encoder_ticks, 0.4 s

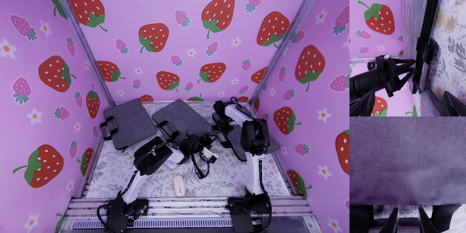R joints 11 128 105 -72 13 78, 412 -265 59, -5 -24 -97, -91 -38 14, 27. L joints -52 125 62 49 12 93, 325 -163 97, 43 -88 -23, -10 20 -97, 92. Camera -123 63 879, 64 0 -77, -1 -100 -1
2175,3506,3248,1226,2198,2935,27,1457,3469,2755,2609,2183,3106,92

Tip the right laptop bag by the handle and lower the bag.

2176,3547,3350,1226,2157,3013,28,1457,3469,2755,2609,2183,3106,93
